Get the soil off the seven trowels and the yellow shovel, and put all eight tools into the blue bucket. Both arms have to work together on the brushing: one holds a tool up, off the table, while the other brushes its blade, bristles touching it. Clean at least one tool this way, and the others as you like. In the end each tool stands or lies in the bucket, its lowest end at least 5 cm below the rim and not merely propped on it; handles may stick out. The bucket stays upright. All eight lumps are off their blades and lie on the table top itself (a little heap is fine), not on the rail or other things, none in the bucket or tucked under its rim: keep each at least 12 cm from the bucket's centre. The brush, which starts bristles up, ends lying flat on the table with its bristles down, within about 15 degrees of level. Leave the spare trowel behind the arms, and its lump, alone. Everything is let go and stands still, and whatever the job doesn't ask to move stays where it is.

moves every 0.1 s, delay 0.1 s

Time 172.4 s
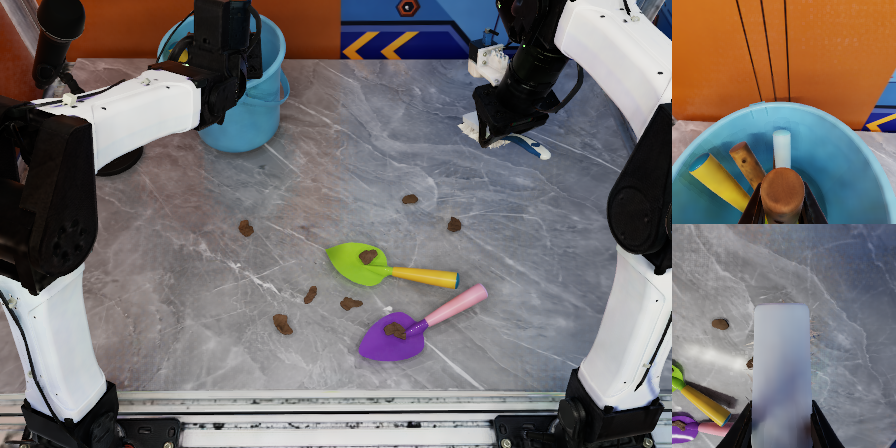C557 R560644381494599515594500533032 L458629422485538591599509512022

L500502500
hold
hold
hold
hold
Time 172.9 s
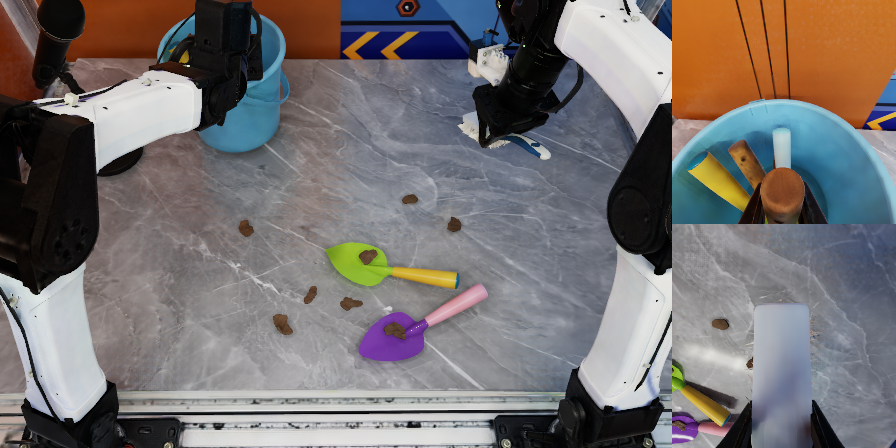C557 R560644381494599515594500533032 L458630422485538591599509512022

hold
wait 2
L500498500500500500517
L500498500500500500517
L500498500500500500514
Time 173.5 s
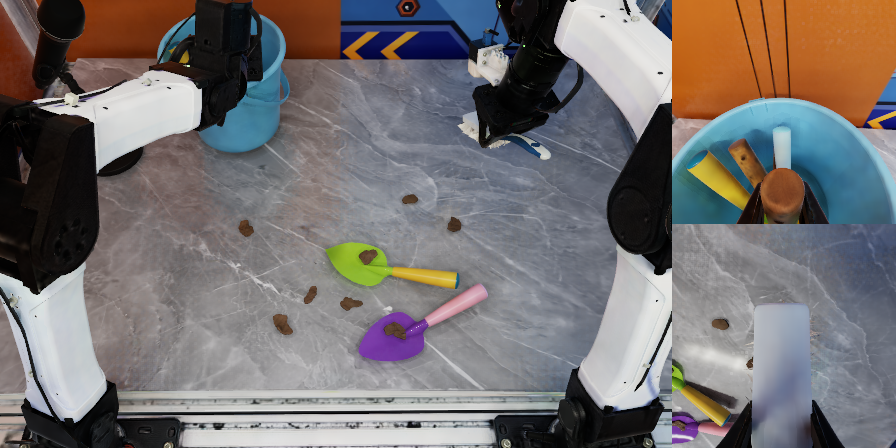C557 R560644381494599515594500533032 L458630422485539591599509512038

hold
hold
hold
hold
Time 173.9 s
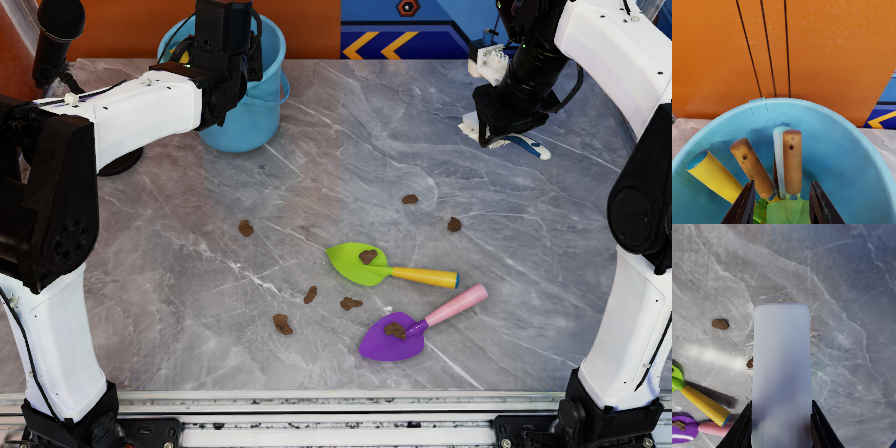C557 R560644381494599515594500533032 L458630422485539591599509512038

L500498500
L501490495
L502483490
L504470479501501500500
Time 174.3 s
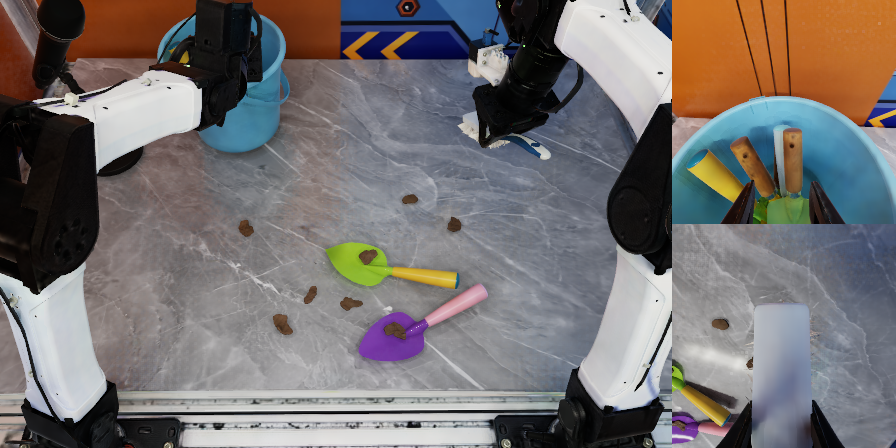C557 R560644381494599515594500533032 L457631422484540590599510513038

L506455470501501500500
L520458457497509504500
L532473449492515509500
L544502445484523516500
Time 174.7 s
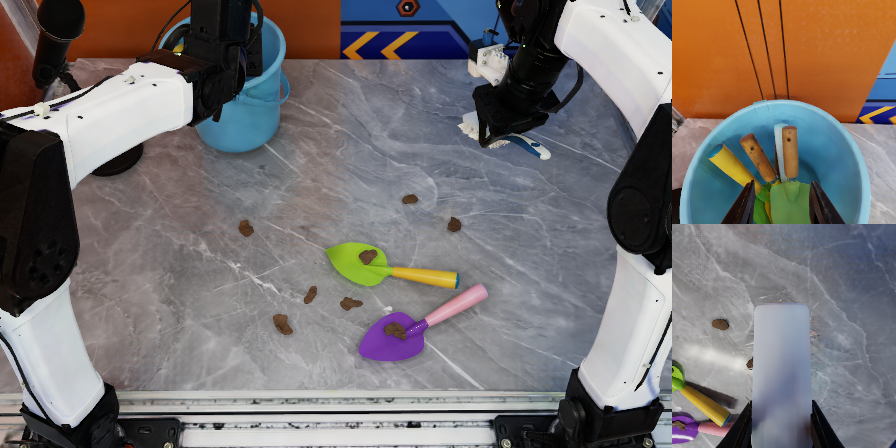C557 R560644381494599515594500533032 L462618412488540591599512507038

L550528443478529521500
L553545442475533525500
L552549440475535525500
L551546439476536525500
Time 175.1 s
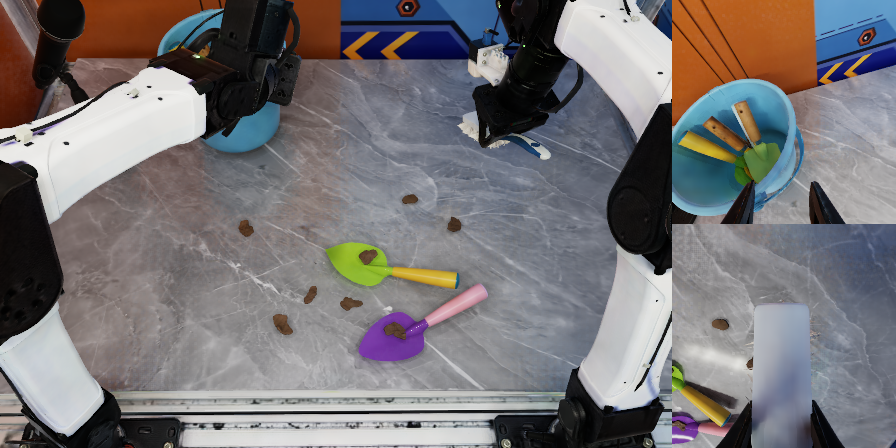C557 R560644381494599515594500533032 L480626397504557582592529475038

L551543440477537524500
L551541441478538523508
L553540443479539522508
L553543443479539522509
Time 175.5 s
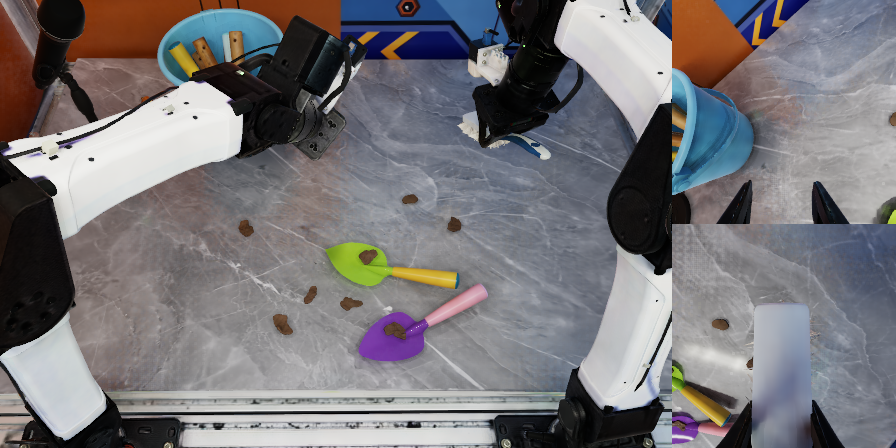C557 R560644381494599515594500533032 L498636380517574565569538439045

L552545441479540522506
L552545440479540522508
L550543439478540521505
L549542437478540521505
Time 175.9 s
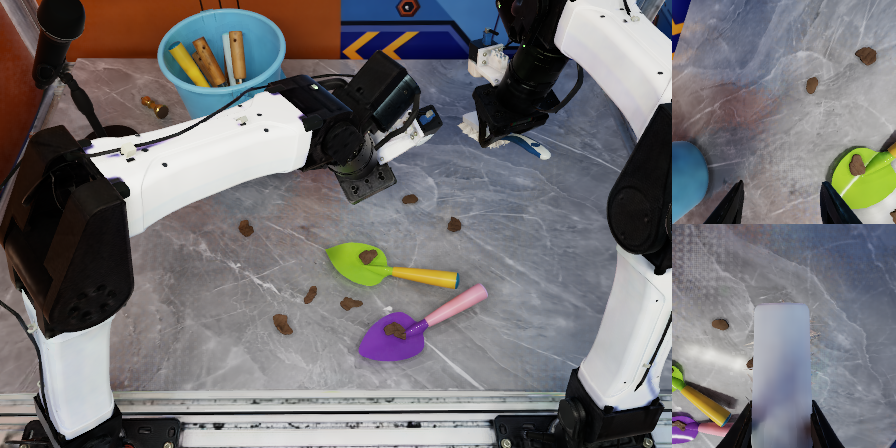C557 R560644381494599515594500533032 L517648364521588543533536412055

L547543435478540521500
L541541437478537520500
L534539439479534519500
L518531451482526516500
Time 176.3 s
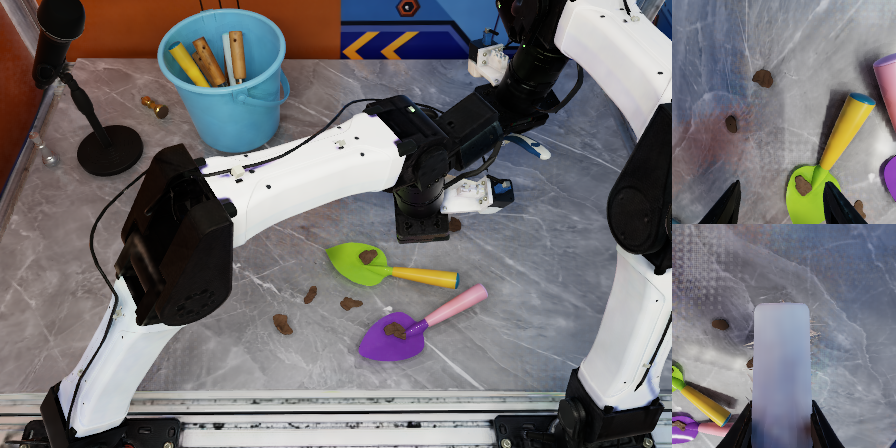C557 R560644381494599515594500533032 L537659349518596522493523403057

L506523461485520514500
L494514472488512511500
L489509482491507508500
L487508485492505506500
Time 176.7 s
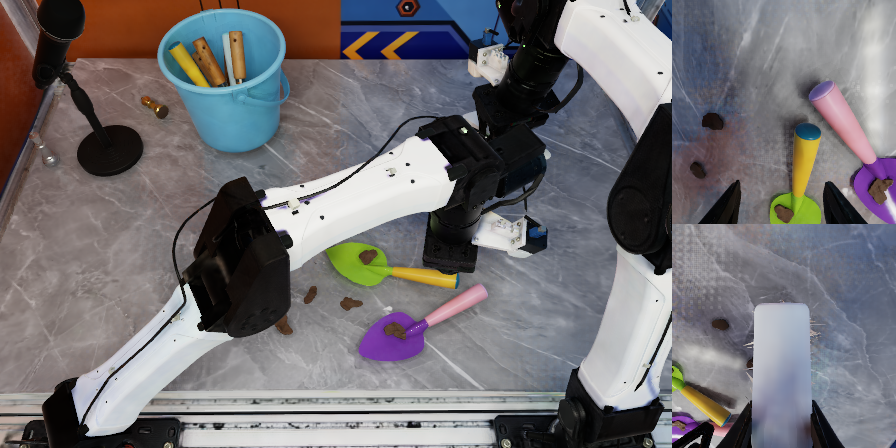C557 R560644381494599515594500533032 L541663342513598513478515404057

L490508488493504505500
L492507489494503504500
L493507490495503503500
L495506492496502503500
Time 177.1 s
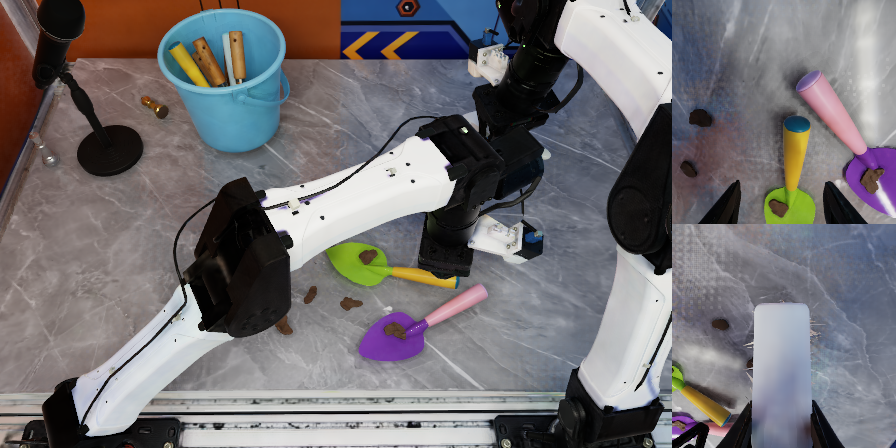C557 R560644381494599515594500533032 L540663340511599510476512404057

L496506494497501502500
L497503496
L499503498
hold
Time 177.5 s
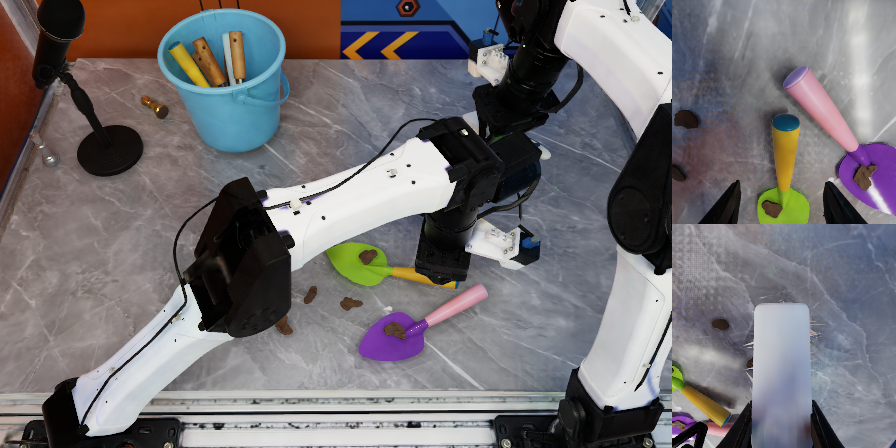C557 R560644381494599516594500533032 L539664339509599507475509404057

hold
hold
L501509500500500499500
L502519500500501499500
L504527501
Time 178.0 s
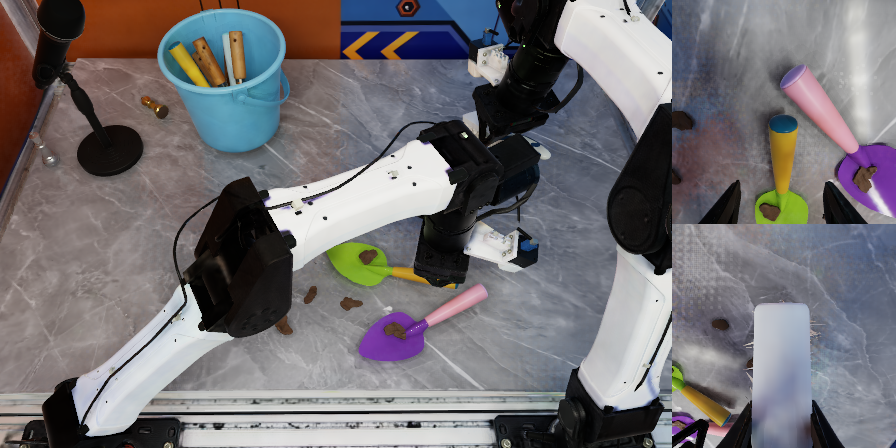C557 R560644381494599516594500533032 L537669338506600505474506404057

L510523504502501495500
L513515506503501493500
L512511506503501493500
L512503506503501493500
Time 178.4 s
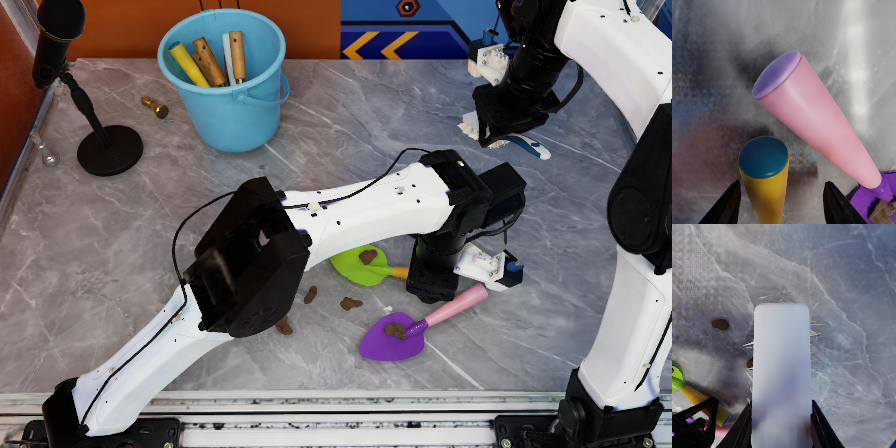C557 R560644381494599516594500533032 L537679337506600504474505404057

L511500506503500494500
L509496506502500495500
L507496505502500496500
L505496504501500497500
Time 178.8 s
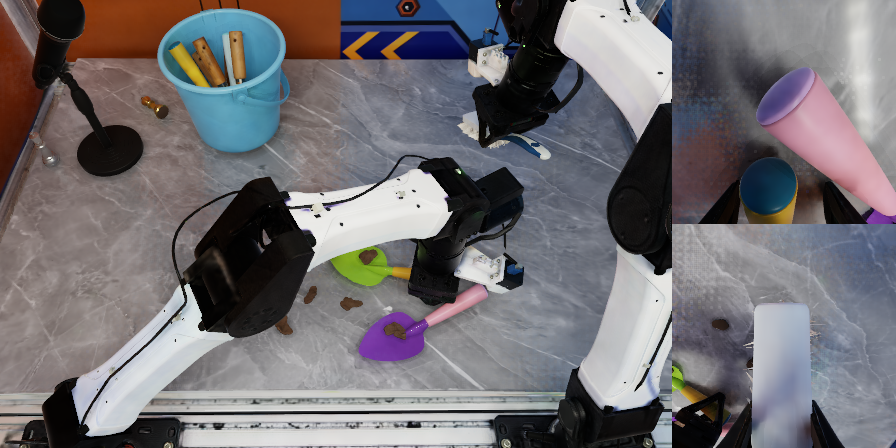C557 R560644381494599516594500533032 L539680338509599505473507404057

L504496504501500497500
L503496503
L503497503
L503496503
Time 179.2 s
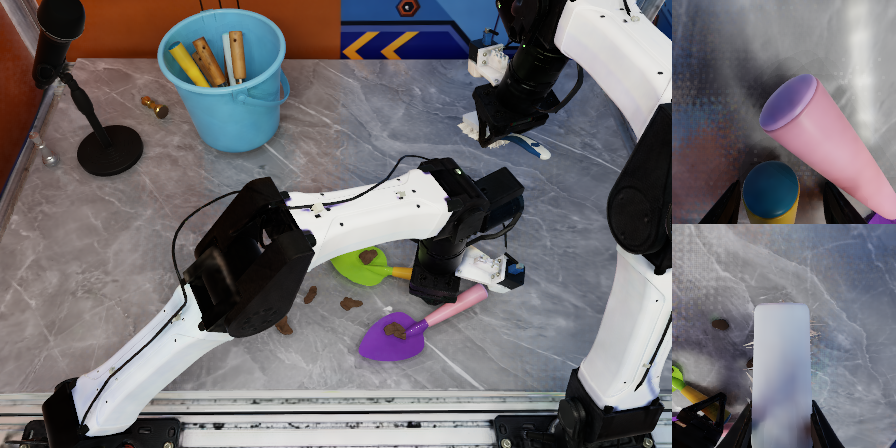C557 R560644381494599516594500533032 L539681338509599505473507404057

L502496503
L502496503
L501496502
L501496502
L501496502
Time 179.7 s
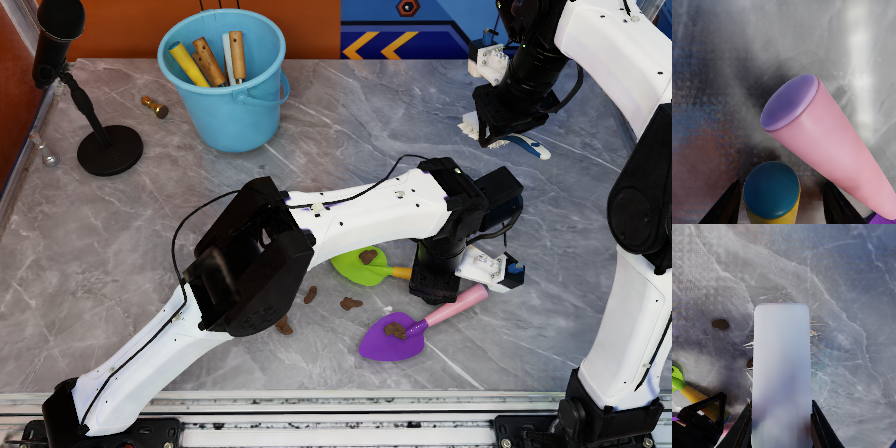C557 R560644381494599516594500533032 L539681338510599504473507404057

L501497502
L501497502
L501497502
L500497501
L499497500
L499497500
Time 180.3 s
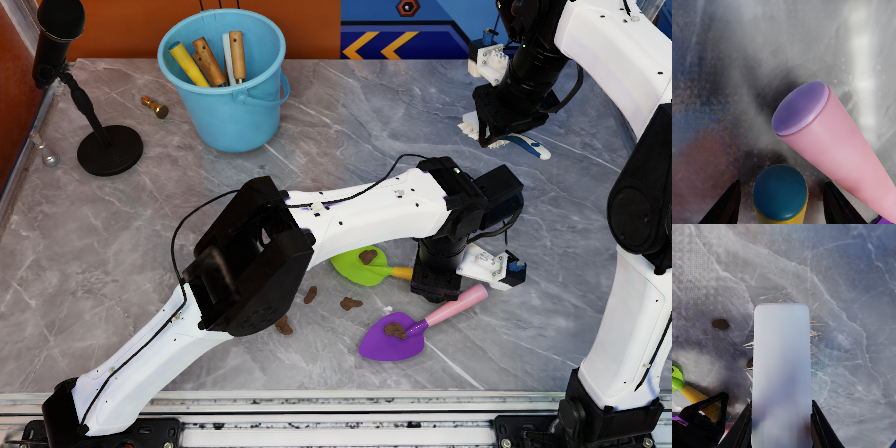C557 R560644381494599516594500533032 L540681339512599505474508404057

L499497500
L499497500
L499497500
L499497500
L500498499
L500498500
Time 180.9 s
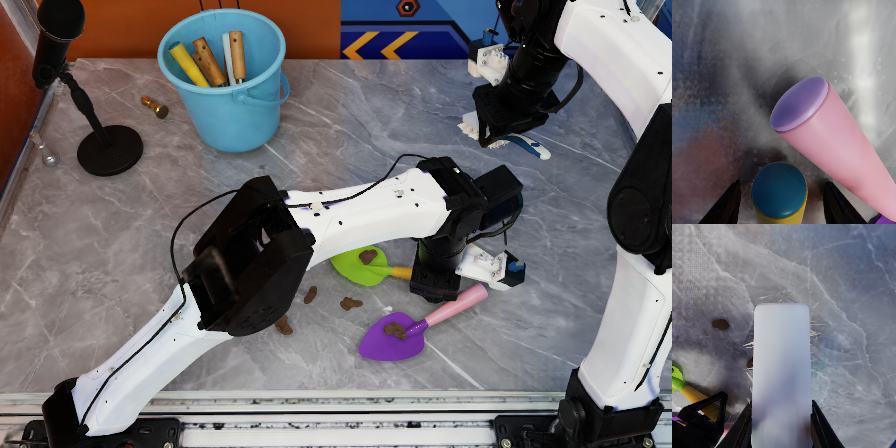C557 R560644381494599516594500533032 L539680339511599505474508404057

L501498500
hold
hold
hold
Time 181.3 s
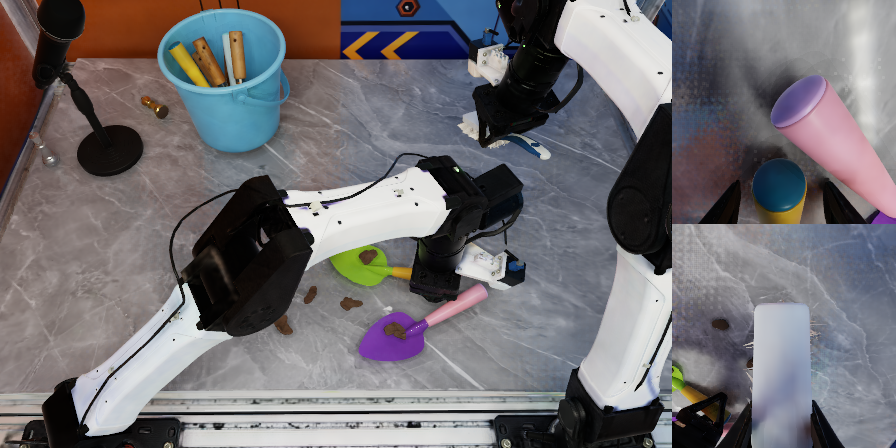C557 R560644381494599516594500533032 L539680339511599506474508404057

hold
L501500500500500500460
L501500500500500500460
L501500500500500500463
L501500500501500500477
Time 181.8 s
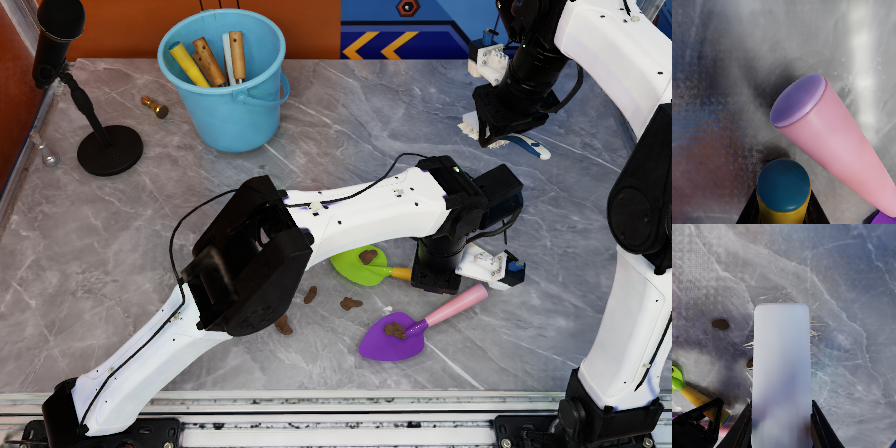C557 R560644381494599516594500533032 L539680339511599505474508404024

L501500500500500500477
L501500500500500500477
hold
hold
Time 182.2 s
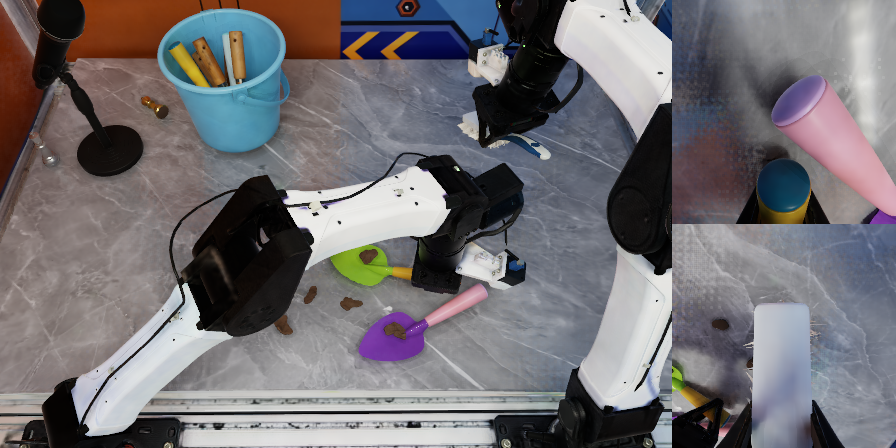C557 R560644381494599516594500533032 L540679339511599506474509404024

L500494499
L500486499501500500490
L498470500501499499490
L495457500501497498490
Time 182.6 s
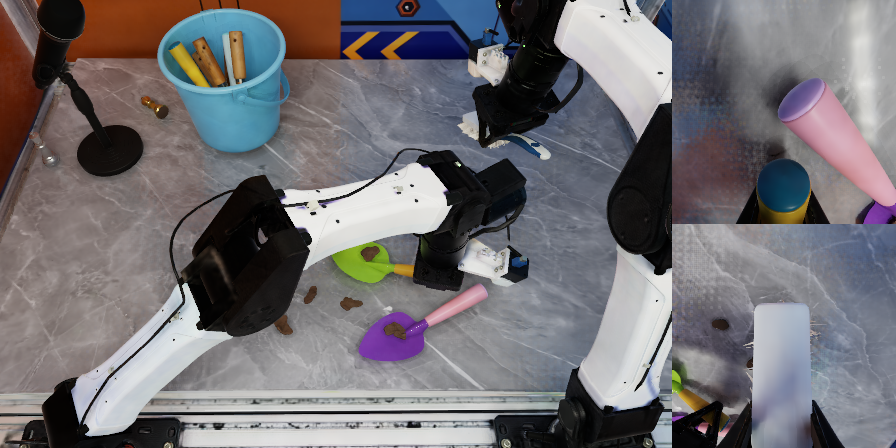C557 R560644381494599516594500533032 L540677339512599506474509404024

L483455502499485498490
L473457504498473498490
L461472506496462500490
L453490508494456502490
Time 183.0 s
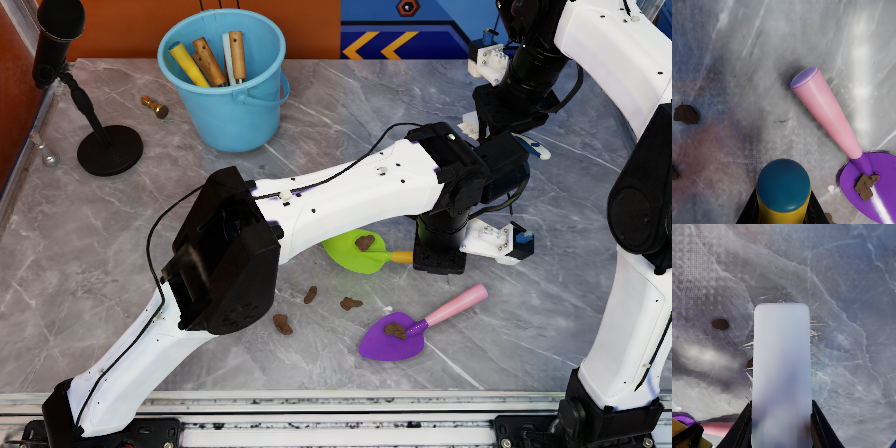C557 R560644381494599516594500533032 L535662340515599508491510401024

L452505508493453503490
L455510508494452502490
L460507508496452501490
L462503509498451500490
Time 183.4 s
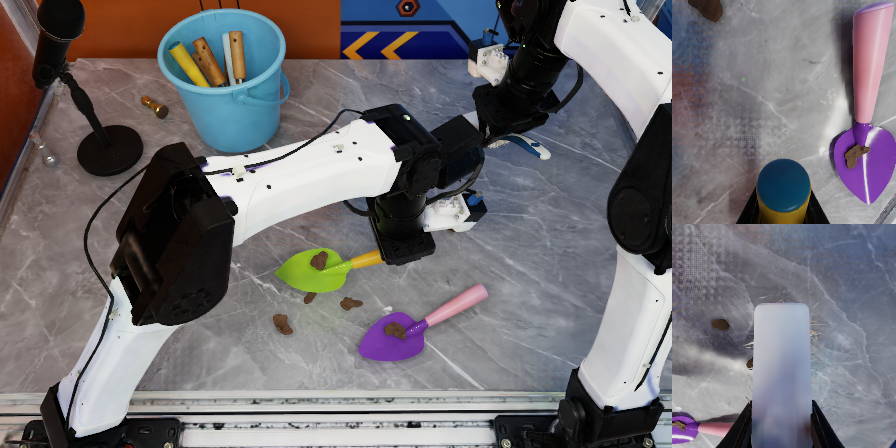C557 R560644381494599516594500533032 L519663342506600506534503406024

L463501510499451499490
L461502510499451499490
L460504510498450500490
L460505509498451501490
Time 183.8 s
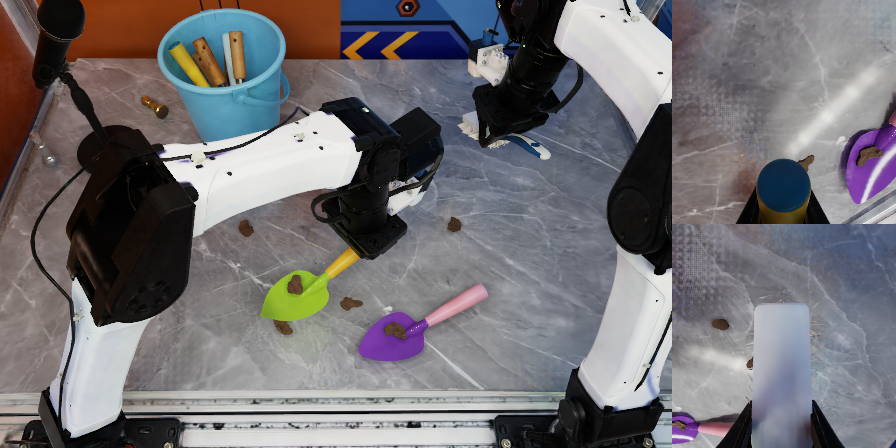C557 R560644381494599516594500533032 L508662345504600506572502431024

L461506508499451501490
L460506507499451501490
L459506506499451501490
L459505507499451502490
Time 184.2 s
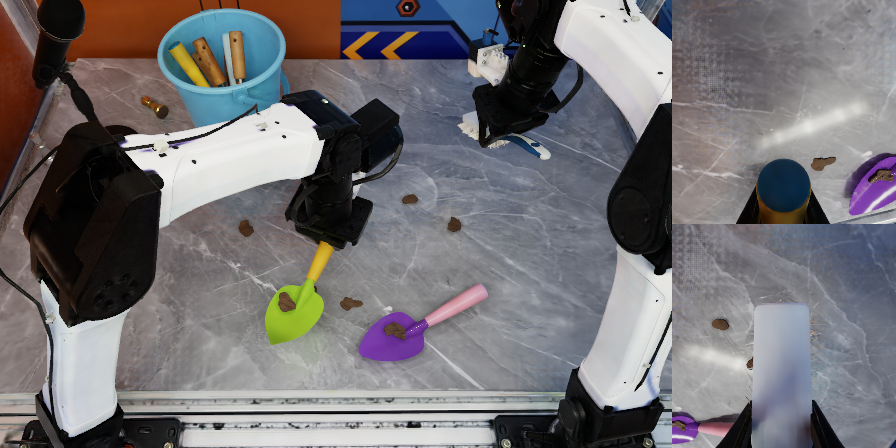C557 R560644381494599516594500533032 L496662348500600506596501471024

L459506507500451502490
L459507505500451503490
L458507503499451503490
L459506504500451503490
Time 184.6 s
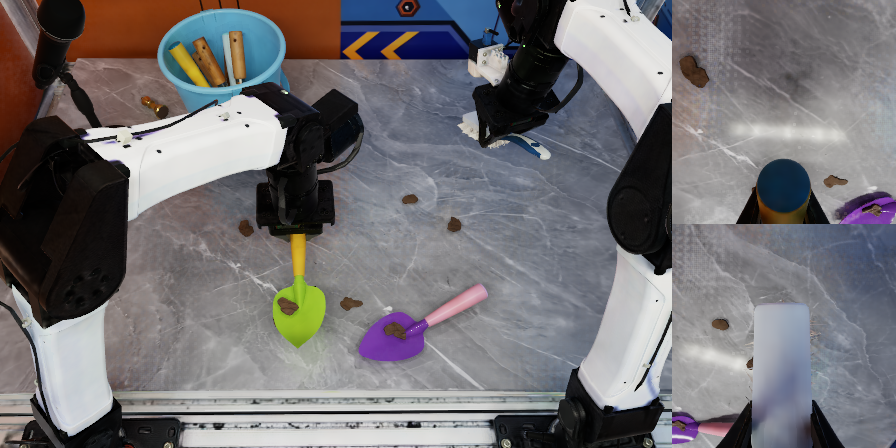C557 R560644381494599516594500533032 L484663351497600505599502517024

L459506504500451503490
L458507503500451504490
L458507502500451504490
L458508501499451504490
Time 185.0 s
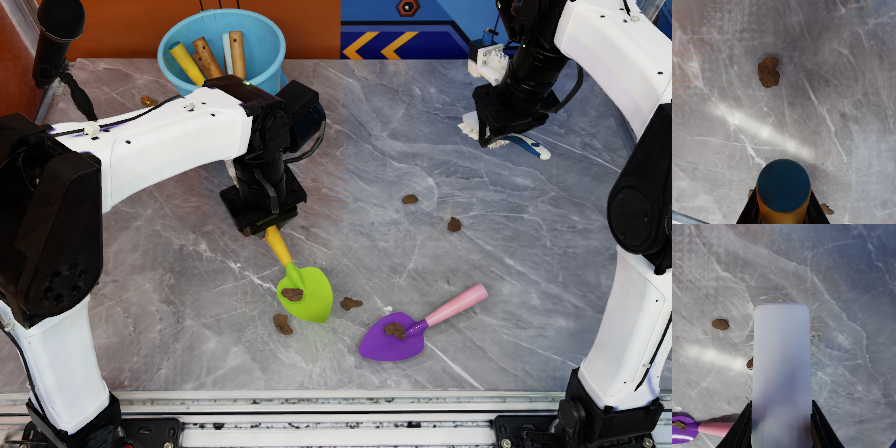C557 R560644381494599516594500533032 L472663354495600503580502560024

L458508500499452505490
L459508499499452505490
L458510498499452505490
L458512496499452505490
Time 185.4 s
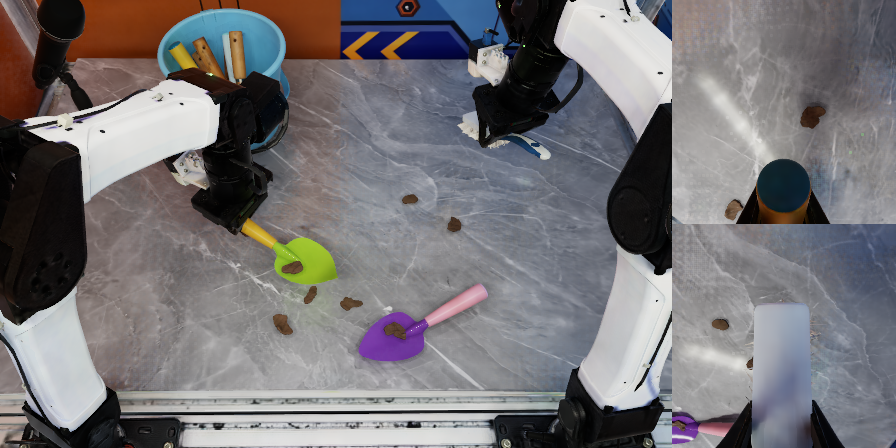C557 R560644381494599516594500533032 L460664357492600501544502590024

L460519496499454506490
L463525496499457506490
L475532496499469504490
L485538495498481503490
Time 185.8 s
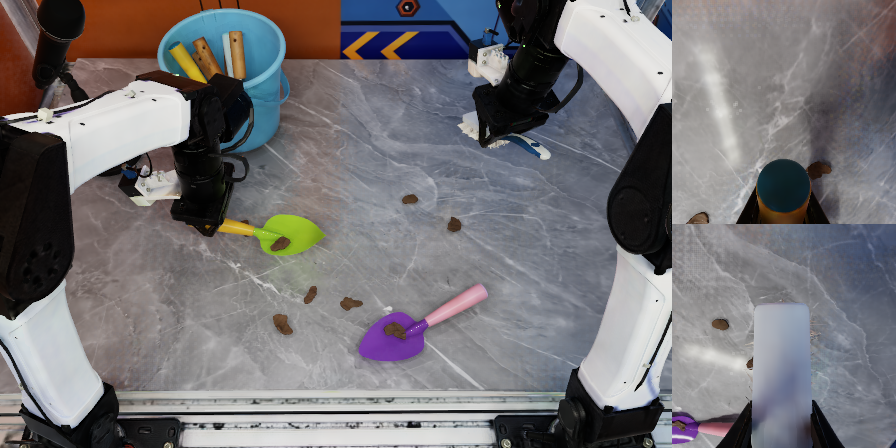C557 R560644381494599516594500533032 L449668357490599499505502600024

L493536495498490503490
L496532495497494503490
L496524494497496503490
L495518493496497503490
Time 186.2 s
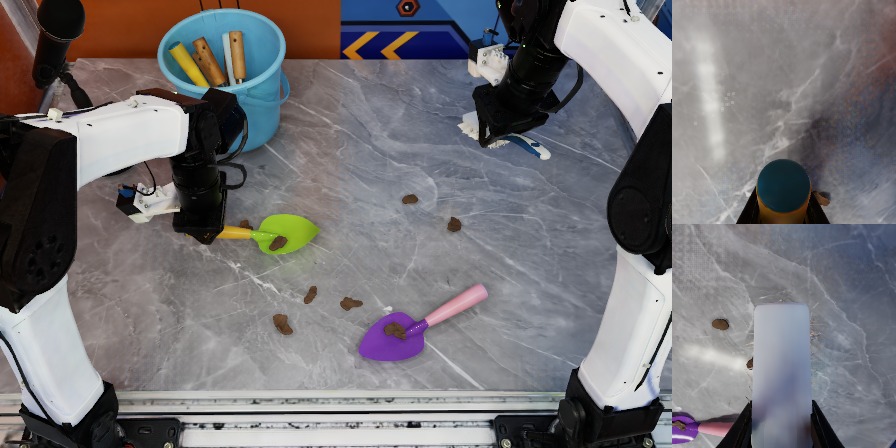C557 R560644381494599516594500533032 L449673358490600500498500600024

L494516491496498503490
L494515490495498504490
L494515489495498504490
L494515489494498504490
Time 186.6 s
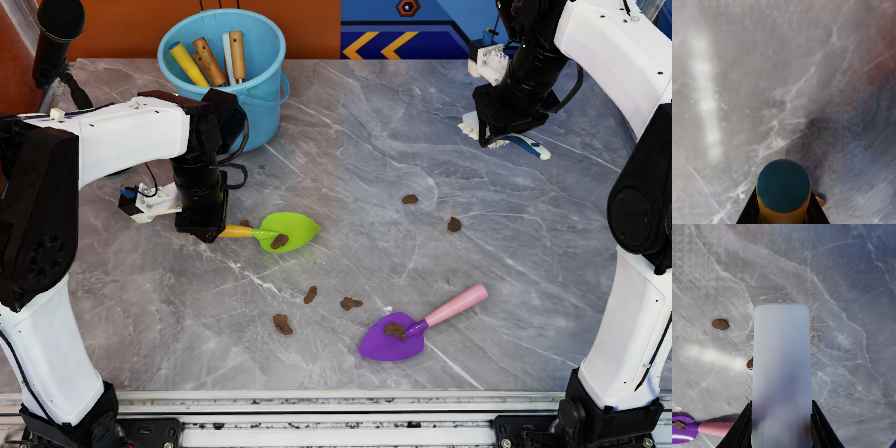C557 R560644381494599516594500533032 L449674358490600500497499600024

L494513490495498503490
L496509493496499502490
L498503496
hold
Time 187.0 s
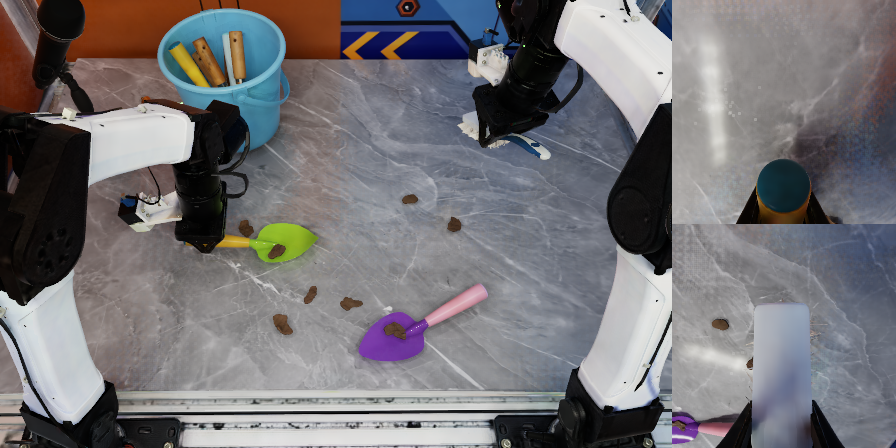C557 R560644381494599516594500533032 L447677356488599496496504600024

hold
hold
L500500499500500500522
L500500499500500500522
L500500499500500500519
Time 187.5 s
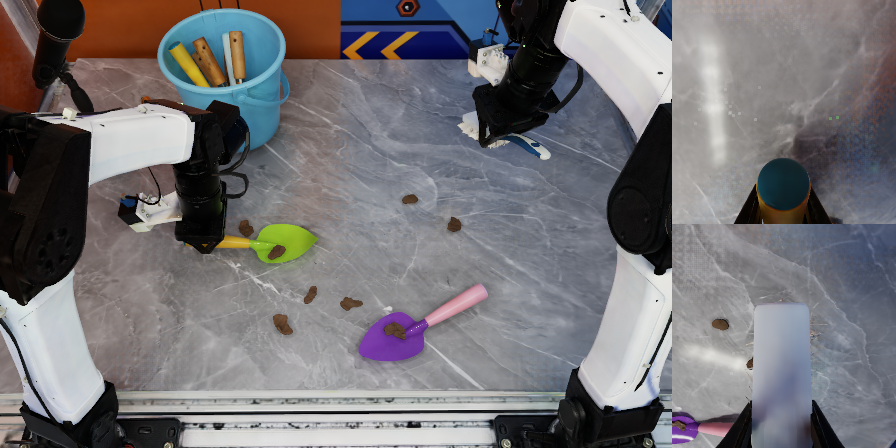C557 R560644381494599516594500533032 L447677356487599496496504600044

hold
hold
hold
hold
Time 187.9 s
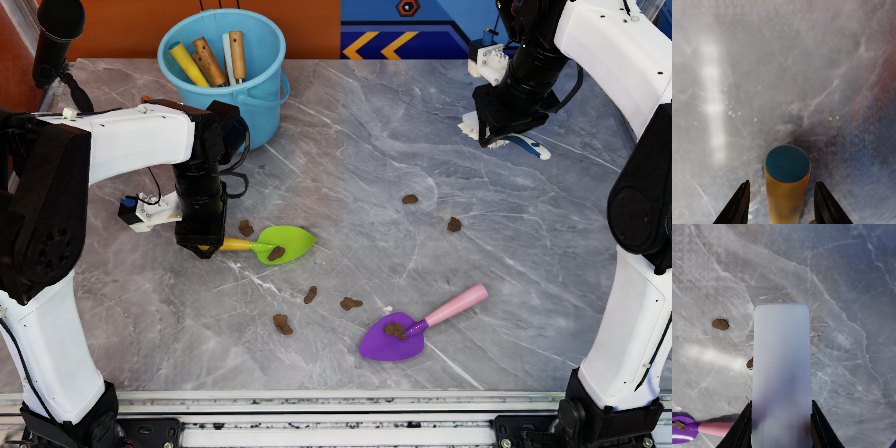C557 R560644381494599516594500533032 L447677356487599496496504600044

hold
L500493500
L500487501
L501471501
L503456504500500498500
L503456509497498489512
L501463509492496480512
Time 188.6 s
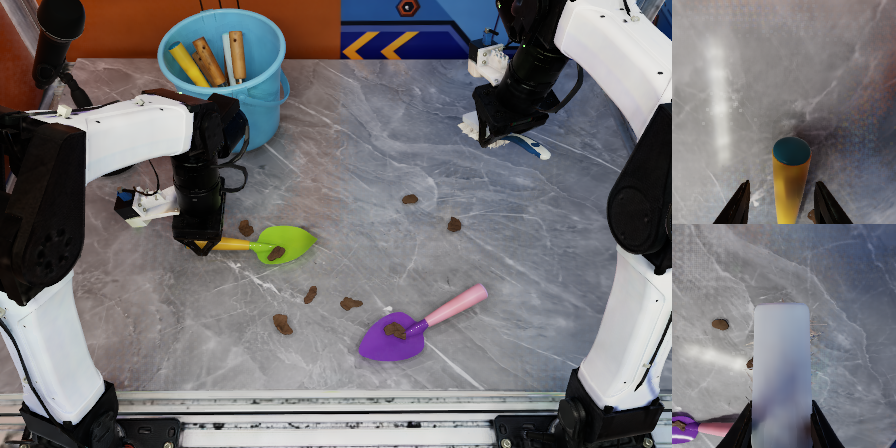C557 R560644381494599516594500533032 L448670357488599494495505600050

L499478504489496478508
L500488499489498478500
L507496496491502484500
L510498495494503489500
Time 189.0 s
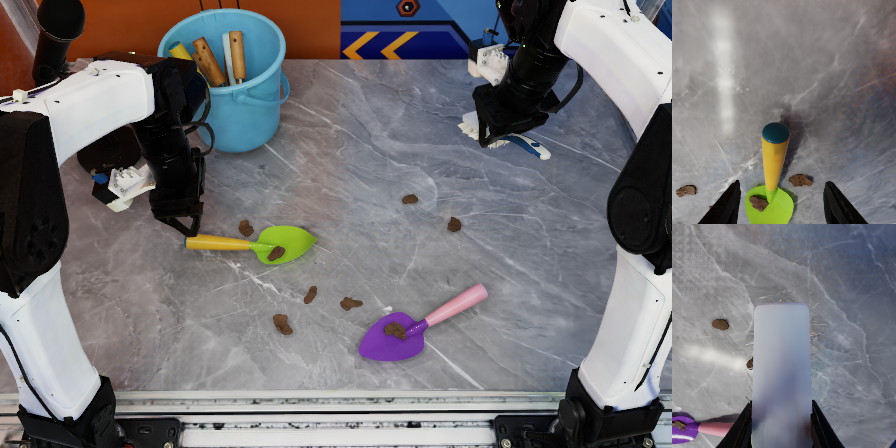C557 R560644381494599516594500533032 L444666358506599485488515598058

L510496499498503493500
L508495502500503495500
L506495503500503496500
L505495503500502497500
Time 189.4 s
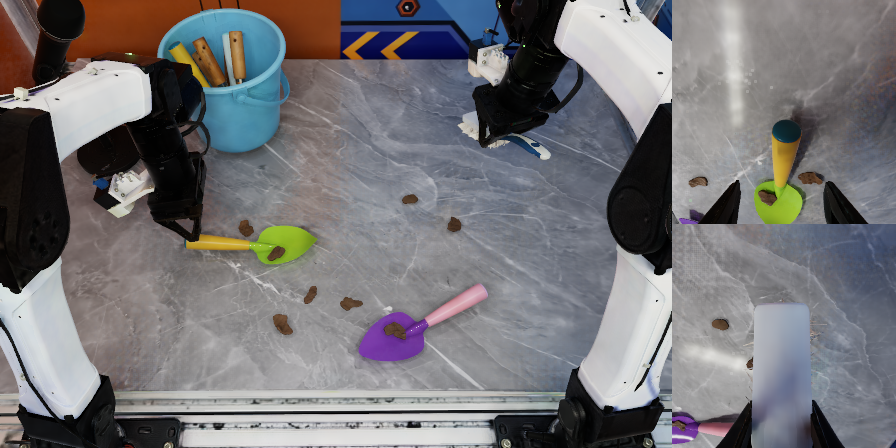C557 R560644381494599516594500533032 L446665358510598483491518598058

L504496503
L503499501
hold
hold
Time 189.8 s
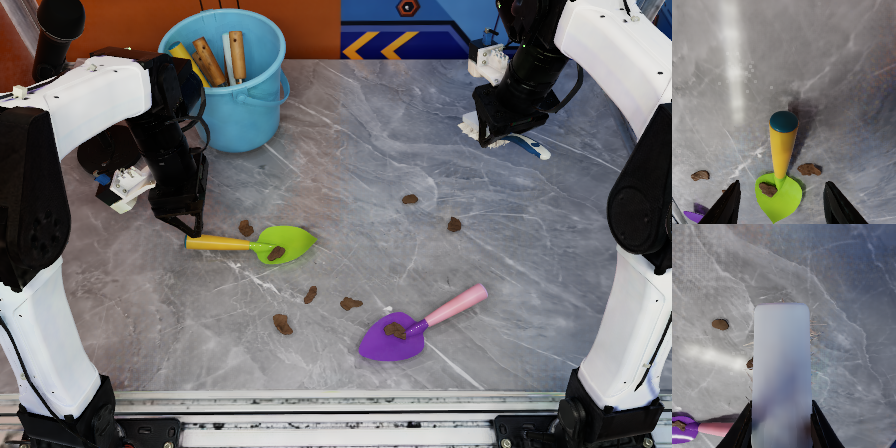C557 R560644381494599516594500533032 L447665358512598483492518598058

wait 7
L499509498500501498500
L499519497499502496500
L500531495498502495500
L500539493497502494500
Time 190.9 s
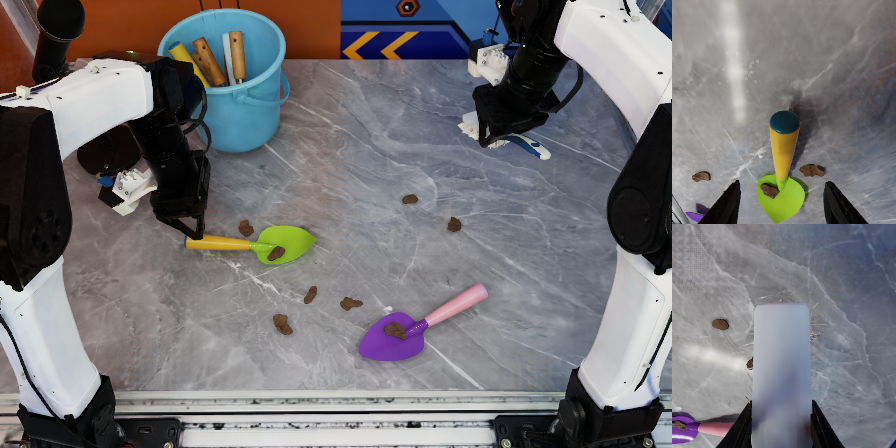C557 R560644381494599516594500533032 L448668357513597481495520598058

L500535495499501495500
L500527499501500497500
L500518502503500498500
L500514502503500498500
